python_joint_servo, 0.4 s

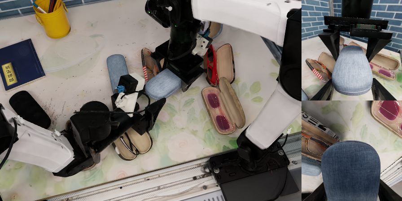R joints 27 91 72 -72 -5 87, 232 -165 131, -8 11 -99, -87 -49 1, 73. L joints -68 104 29 68 -9 -6, 191 -96 139, 51 -85 -12, -85 -53 9, 57. Camera -143 -11 694, 50 -12 -86, -25 -97 -1
right.servo_j([0.475, 1.584, 1.259, -1.264, -0.095, 1.516])
right.gripper.move(0.073)
left.servo_j([-1.178, 1.814, 0.509, 1.185, -0.158, -0.112])
left.gripper.move(0.057)

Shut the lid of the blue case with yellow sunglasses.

right.servo_j([0.486, 1.600, 1.285, -1.291, -0.083, 1.509])
right.gripper.move(0.072)
left.servo_j([-1.178, 1.814, 0.508, 1.185, -0.158, -0.112])
left.gripper.move(0.045)
